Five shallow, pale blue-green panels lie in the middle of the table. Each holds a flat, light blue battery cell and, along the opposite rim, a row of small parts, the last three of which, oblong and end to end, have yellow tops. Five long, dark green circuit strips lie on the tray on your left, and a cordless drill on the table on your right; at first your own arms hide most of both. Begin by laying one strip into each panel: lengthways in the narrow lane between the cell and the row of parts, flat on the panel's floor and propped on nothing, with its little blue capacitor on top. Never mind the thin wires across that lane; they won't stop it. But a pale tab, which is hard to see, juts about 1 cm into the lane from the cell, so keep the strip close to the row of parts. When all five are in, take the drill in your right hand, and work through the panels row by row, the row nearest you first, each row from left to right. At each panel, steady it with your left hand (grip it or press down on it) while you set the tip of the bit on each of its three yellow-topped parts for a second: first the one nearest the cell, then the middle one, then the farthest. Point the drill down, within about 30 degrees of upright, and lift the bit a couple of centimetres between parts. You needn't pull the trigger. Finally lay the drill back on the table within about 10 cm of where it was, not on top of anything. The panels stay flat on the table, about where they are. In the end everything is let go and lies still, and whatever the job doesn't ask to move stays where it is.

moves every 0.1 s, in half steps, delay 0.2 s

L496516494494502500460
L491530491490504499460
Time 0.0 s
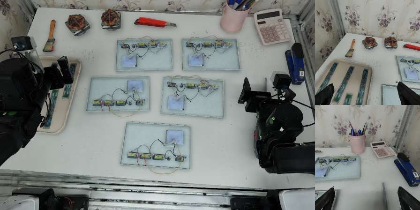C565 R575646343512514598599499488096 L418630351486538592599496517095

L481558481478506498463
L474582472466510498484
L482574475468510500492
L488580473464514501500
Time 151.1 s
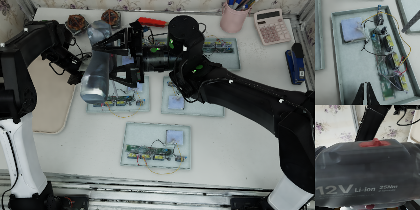C565 R463601328400498494499599488086 L446669352563576483485491402003

R498510500 L498512498
R496514502498500498490 L496522498
R496518502496498498490 L496530496500500502500
R496516502 L497530492
R498516502 L495530492
R498512500498500498490 L495530492
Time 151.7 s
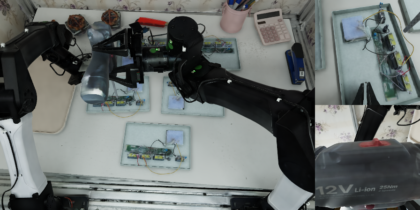C565 R462603328400498493499599487086 L446670352562577484485492401003

R498510500 L495532492496498502500
R498512502498500498490 L495536490494498502500
R498516502 L493538490494498502500
R496518502498500496490 L495534490494498502500
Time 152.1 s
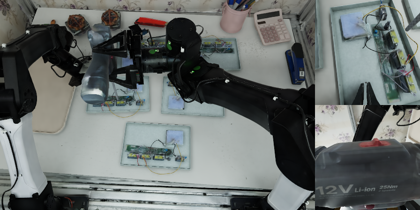C565 R462604328400499493500599486086 L446672352562577485485494401003

R498514502 L495528490494498502500
R500510500 L495522490494498502500
R500506500 L495518492494498502500
R500506500 L497518490492498501500
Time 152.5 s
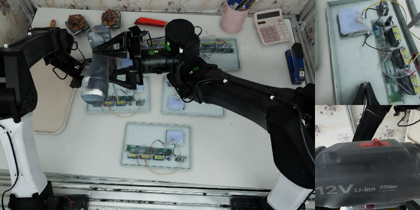C565 R462606329400499493500599485086 L446675352561578485484494401003

R500506500 L497518488492498501500
R500506500 L497516490494498500500
R500506498 L497514490494498500500
R500506500 L495514490494498502500
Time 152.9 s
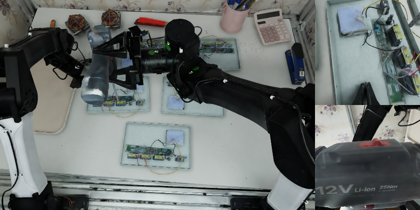C565 R462606329400499493500599485086 L446675352562577485484494401003

R500506500 L495514492494500502500
R500506500 L493514492494500504500
R500506498 L493514492494500504500
R500504500 L493514492494500504500
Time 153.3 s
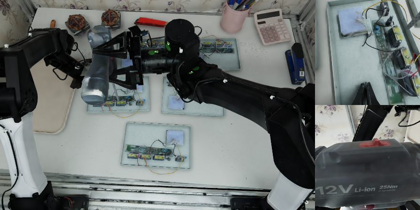C565 R462606329400499493500599486086 L446675352562577485485493401003

L495514492494500504500
L495514492494500504500
L493514492496500504500
L493514492
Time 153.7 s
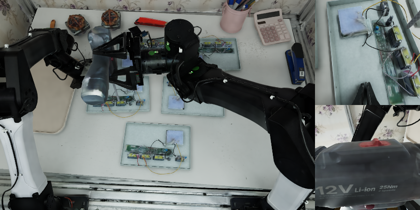C565 R462607329400500493501599485086 L446675352562577485485493401003

R500504504 L495514492
R503508508498502500490 L495514492496500504500
R503510512 L493514492496500504500
R501514512498502498490 L493514492496500504500
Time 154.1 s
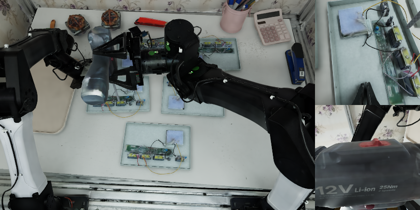C565 R462607329400500493501599485086 L446675352563576485485493401003

R501516512 L493514492496502506500
R501514510498500498490 L493514492496502506500
R499514508498500498490 L494514494496502506500
R499514508498500498490 L494512494496502504500
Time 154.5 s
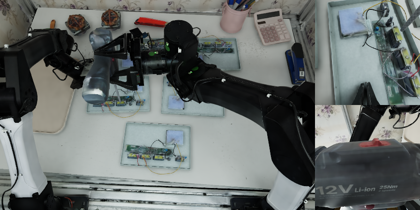C565 R462609330400501494502599483086 L446675352563576485486493401003

R499512508 L494512494496502504500
R498512506498500498490 L494512494496502504500
R498510506 L494512494496502506500
R498512506498500498490 L494514494496502506500
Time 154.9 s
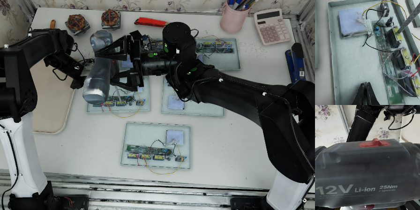C565 R461612331400503494504598482086 L446675352563576485486493401003

R499516508 L493514492496502506500
R499518508496500498490 L494512494496502506500
R500500500500500500490 L494512494496502504500
L494512494496502504500
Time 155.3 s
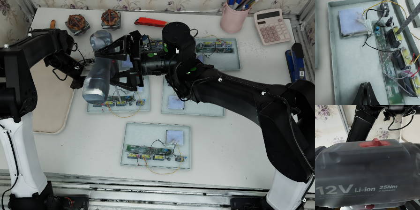C565 R461612331400503494504598482086 L446675352563576485486493401003

L494512494496502504500
L494512494496502506500
R500502500 L494514494496502506500
R500504502 L494512494496502506500
L494512494496502506500
L494512494496502504500
L494512494496502504500
L494512494496502504500
L494512494496502506500
L494512494496502506500
R507466491506500506490 L494512494496502506500
R515426481513500509490 L494512494496502504500
R515428481513500509490 L494512494496502504500
R515430481513500509490 L494512494496502504500
R513432483513500509490 L494512494496502506500
R513436483511500509490 L494512494496502506500
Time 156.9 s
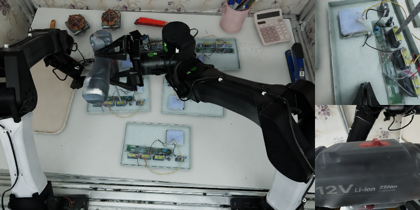C565 R461612331400503494504598482086 L446675352563576485486493401003

R497444484511496509490 L494514494496502506500
R485448483511494509490 L494512494496502506500
R475454486509494509490 L494512494496502504500
R475462486509494507490 L494512494496502504500
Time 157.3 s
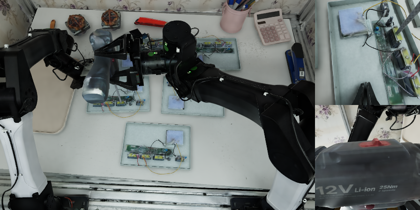C565 R461610331400502494503599483086 L446675352563576485486493401003

R473482486504494504490 L494512494496502504500
R473500490500494502490 L494512494496502506500
R473512494 L494514494496502506500
R474518496498496498490 L494512494496502506500
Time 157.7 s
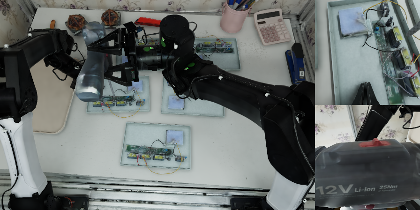C565 R459604330400499491500599488086 L446675352563576485486493401003

R474518498498496498490 L494512494496502506500
R474512498 L494512494496502504500
R478506498 L496512494496502504500
R484504497 L494512494496502504500
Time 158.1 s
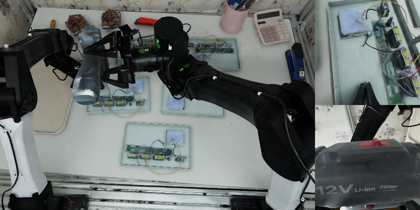C565 R456606329401500489501599487086 L446675352563576485486493401003

R488502497 L494512494496502506500
R488502499 L494512494496502506500
R488504499 L494512494496502506500
R490504499 L494512494496502504500
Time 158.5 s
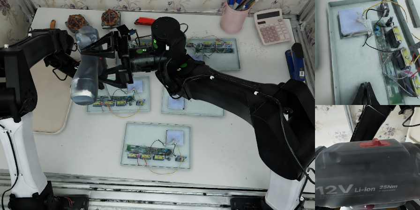C565 R455607329401499488501599487086 L446675352563576485486493401003

R494504498 L494512494496502504500
L494512494496502504500
L494512494496502506500
R500500504 L494514494496502506500
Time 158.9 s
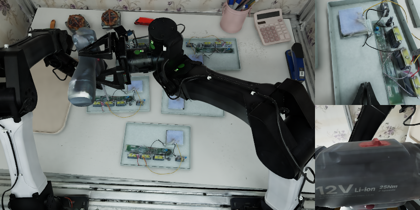C565 R454607328401499487501599487086 L446675352563576485486493401003

L494514494496502506500
L494512494496502506500
L494512494496502504500
L494512494496502504500
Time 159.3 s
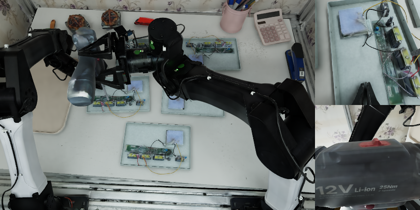C565 R454607329401499488501599487086 L446675352563576485486493401003

R498506500 L494512494496502504500
R496512500 L494512494496502506500
R494516500498498498490 L494514494496502506500
R496514498 L494514494496502506500
R496512498 L494512494496502506500
R496510498500498498490 L494512494496502504500
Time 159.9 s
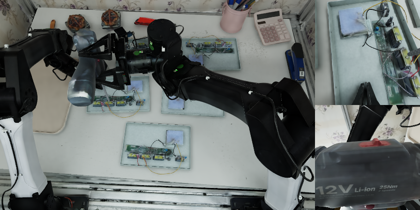C565 R453609329401500488502599486086 L446675352563576485486493401003

R496510498 L494512494496502504500
R496512498498498498490 L494512494496502504500
R496514496 L494512494496502506500
R498514496 L494514494496502506500
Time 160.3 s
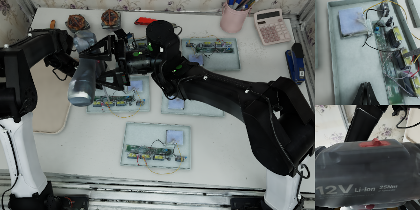C565 R453611330401501488503599485086 L446675352563576485486493401003

R498514496498498498490 L494514494496502506500
R498514496 L494512494496502506500
R496518498496498498490 L494512494496502504500
R496522498 L494512494496502504500
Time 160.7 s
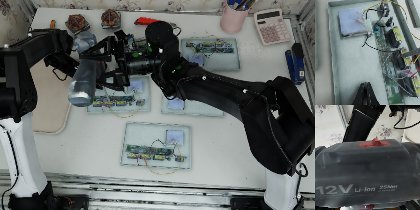C565 R452612330401502488503599485086 L446675352563576485486493401003

R500500500500500500490 L494512494496502504500
R500500500 L494512494496502506500
L494512494496502506500
L494512494496502506500
L494512494496502506500
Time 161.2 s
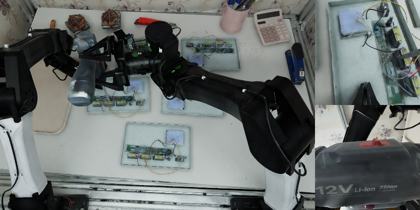C565 R452612330401501489503599485086 L446675352563576485486493401003

L494512494496502504500
R507462489506498506490 L496512494496502504500
R517424481511498511490 L494512494496502504500
R515426481511498511490 L494512494496502506500
R515428481511498509490 L494514494496502506500
R515430481511500509490 L494512494496502506500
R515430481511498509490 L494512494496502506500
R513440481511498509490 L494512494496502504500
R511450483509498507490 L494512494496502504500
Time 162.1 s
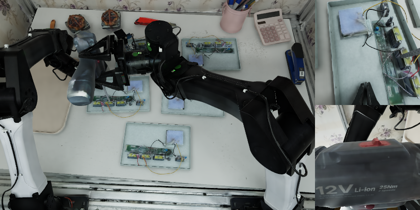C565 R452612330401502489503599485086 L446675352563576485486493401003

R509460485506498506490 L496512494496502504500
R507474485504498504490 L494512494496502506500
R505482488 L494514494496502506500
R503484488 L494512494496502506500
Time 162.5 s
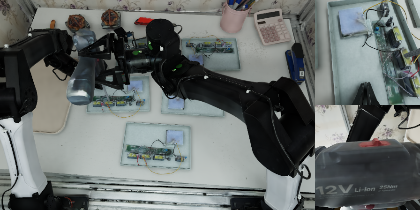C565 R453610330401501489502599486086 L446675352563576485486493401003

R505484484 L494512494496502506500
R505484482 L494512494496502504500
R505482482 L494512494496502504500
R507484481 L496512494496502504500
R507484483 L494512494496502506500
R507484485 L494512494496502506500
R509484485 L494512494496502506500
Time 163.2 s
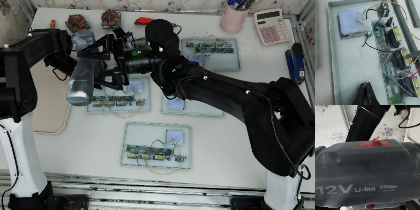C565 R452610329401501488503599486086 L446675352563576485486493401003

R509484485 L494512494496502506500
R509484485 L494512494496502504500
R505484488 L496512494496502504500
R504486494 L496512494496502504500
R502494498 L494512494496502506500
L494514494496502506500
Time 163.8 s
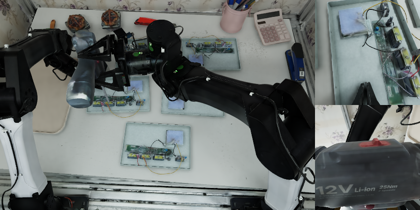C565 R453608328401500488502599486086 L446675352563576485486493401003

R500506502 L494512494496502506500
R500508502 L494512494496502506500
R500506502 L494512494496502504500
R500506502 L494512494496502504500
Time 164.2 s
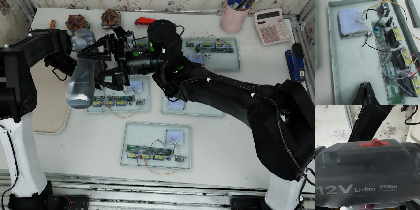C565 R453607327401499488501599488086 L446675352563576485486493401003

R498510504496500496490 L494512494496502504500
R498516504496500496490 L494512494496502506500
R498522504494500494490 L494514494496502506500
R496524506494500494490 L494512494496502506500
R496530506494500494490 L494512494496502506500
R495534508491500493490 L494512494496502504500
R495538508491500493490 L494512494496502504500
R493542511491500493490 L494512494496502504500
R493546511489500491490 L494512494496502506500
R493550513489500491490 L494512494496502506500
R491554513489500491490 L494512494496502506500
R491558513489500491490 L494512494496502506500
R491560515487502489490 L494512494496502504500
R489564515487502489490 L496512494496502504500
R489568517487500489490 L494512494496502504500
R489570515487500489490 L494512494496502506500
R489570515487500489490 L494514494496502506500
R491558513487500489490 L494512494496502506500
R495548510489500491490 L494512494496502506500
R495546510489502491490 L494512494496502504500
R495546510489502491490 L496512494496502504500
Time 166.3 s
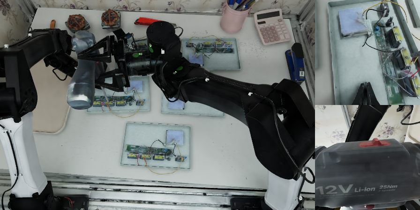C565 R453609328401500488502599487086 L446675352563576485486493401003

R495546510489500491490 L494512494496502504500
R495544508491500493490 L494512494496502506500
R495544510491500493490 L494512494496502506500
R495544510491500493490 L494512494496502506500
R495540510491502493490 L494512494496502506500
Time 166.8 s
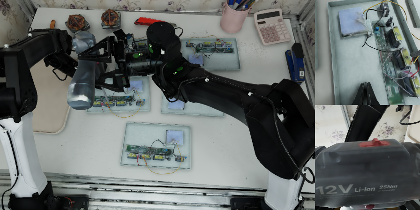C565 R453609328401500488502599486086 L446675352563576485486493401003

R496528506494500494490 L494512494496502504500
R500500500500500500490 L494512494496502504500
L496512494496502504500
L496512494496502504500
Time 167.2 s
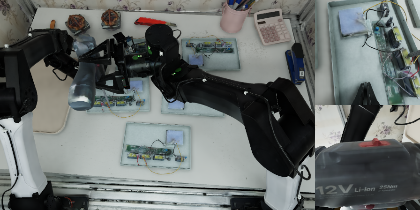C565 R452612328401501487503599485086 L446675352564576485486493401003

L494512494496502504500
R500502500 L494512494496502504500
L494512494496502504500
L494512494496502504500
L496512494496502504500
L496512494496502504500
L496512494496502504500
L494512494496502504500
L494512494496502504500
R507462491506500506490 L494512494496502504500
R517422481513500511490 L494512494496502504500
R517422481513500511490 L496512494496502504500
R517424483511500511490 L496512494496502504500
R515424483511500511490 L494512494496502504500
R515424483513500511490 L494512494496502504500
R499430484513498511490 L494512494496502504500
R487436487513496511490 L496512494496502504500
R479440487513494511490 L496512494496502504500
R475442488513494511490 L494512494496502504500
R473452492511494511490 L494512494496502504500
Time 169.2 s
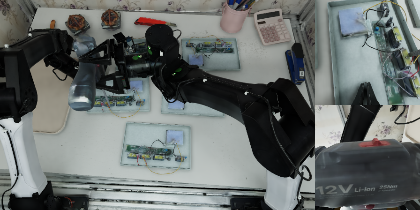C565 R452611327401501487503599485086 L446675352564576485486493401003

R474468496509496507490 L494512494496502504500
R474484500506496506490 L494512494496502504500
R474488500504496506490 L494512494496502504500
R474488500504496506490 L494512494496502504500
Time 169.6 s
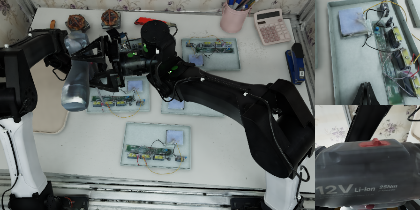C565 R450608326401499485501599488086 L446675352564576485486493401003

R474482498506496506490 L494512494496502504500
R478472498507496508490 L494512494496502504500
R484466497509498507490 L494512494496502504500
R488464499509498507490 L496512494496502504500
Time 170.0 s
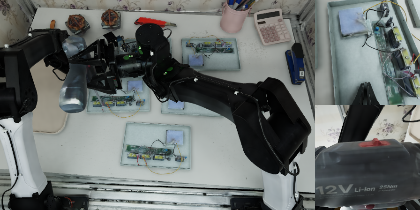C565 R447611326401500484502599487086 L446675352564576485486493401003

R490466499507498508490 L494512494496502504500
R490468499507498508490 L494512494496502504500
R490468499507498508490 L494512494496502504500
R492472499506498506490 L494512494496502504500
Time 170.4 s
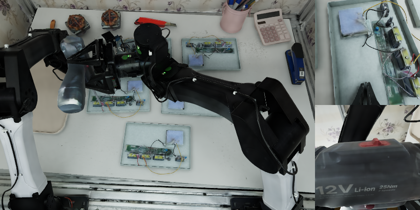C565 R447611326401500483502599487086 L446675352564576485486493401003

R494482496 L494512494496502504500
R498494498 L494512494496502504500
L494512494496502504500
R500506502 L494512494496502504500
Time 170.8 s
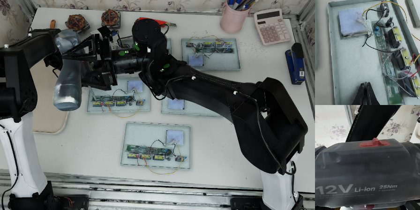C565 R445606326402497482499600490086 L446675352564576485486493401003

R500506502 L494512494496502504500
R500506502 L494512494496502504500
L494512494496502504500
L494512494496502504500
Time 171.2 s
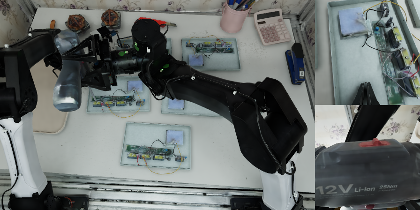C565 R445607326402497482499600490086 L446675352564576485486493401003

L494512494496502504500
R500506500 L494512494496502504500
R498512500498500498490 L494512494496502504500
R496516498 L496512494496502504500
R496522500 L494512494496502504500
R496524500496500496490 L494512494496502504500
R496522500 L494512494496502504500
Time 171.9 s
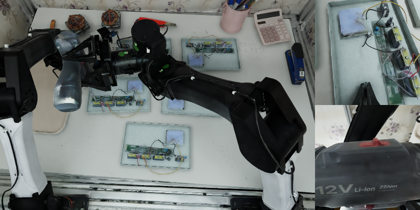C565 R445608326402498482500599490086 L446675352564576485486493401003

R496520500 L494512494496502504500
R496518498498500498490 L494512494496502504500
R496518498498500498490 L494512494496502504500
R498516498 L494512494496502504500
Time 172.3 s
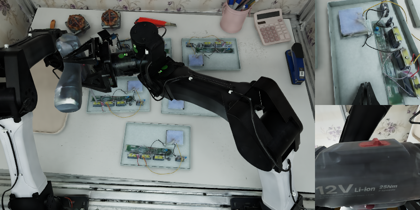C565 R444610327402499482501599489086 L446675352564576485486493401003

R498516498498500498490 L494512494496502504500
R498518500 L494512494496502506500
R496522500496500496490 L494512494496502506500
R500500500500500500490 L494512494496502504500
L494512494496502504500
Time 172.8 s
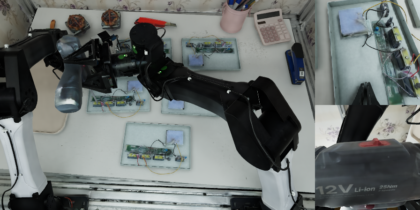C565 R444611327402499482501599488086 L446675352564576485486493401003

L494512494496502506500
L494512494496502506500
R500502500 L494512494496502504500
R500504500 L494512494496502504500
L494512494496502506500
L496512494496502504500
L494512494496502504500
L494512494496502506500
L494512494496502504500
L494512494496502504500
R507462491506500506490 L494464494496502506500
R517420483511500511490 L494418494496502506500
R517422483511500511490 L496420496
R517424483511500511490 L502428502
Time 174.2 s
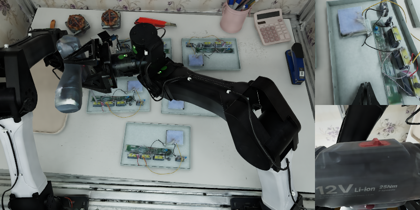C565 R444611327402499482501599488086 L446675351562577484485491401003

R517424483511500511490 L506442502506498496500
R517424483511500511490 L508448505508498495500
R517424483511500511490 L509448509510498495500
R517424483511500511490 L509452509510498495500
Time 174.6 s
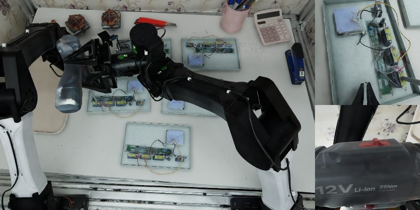C565 R444611327402499482501599488086 L444672350559578480485486402003

R527418482511502511490 L507460510510500495500
R535422483511502509490 L507474510506500494500
R558452492504508502490 L507474508504496494500
R577488504498514494490 L506468504500494496500
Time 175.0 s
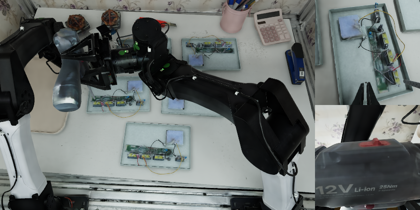C565 R446602325402496482497600493086 L444666351559579483485490402003

R569520515491516489490 L504468500500494498500
R572536531489520487490 L518448501498480496500
R575542535487522485490 L534434502496468496500
R564544527487520485490 L536442499496468496500
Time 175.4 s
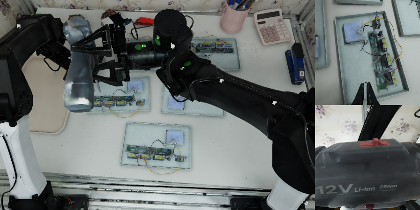C565 R457593322401494485494600498086 L445662351561578485488490401003

R568536527489522487490 L554464502496464494500
R572528529491524489490 L568490503494458494500
R564530525491520491490 L563508505492462495500
R568532531491522491490 L565508517496458494500
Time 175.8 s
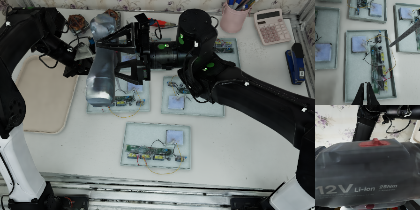C565 R468595325400497495498600495086 L451651350564577494503489401003

R573536537491524491490 L568506527502454494500
R563542534489520489490 L556508524502458496500
R567542537489522489490 L560504528504456494500
R569540541491524491490 L563502534506454494500
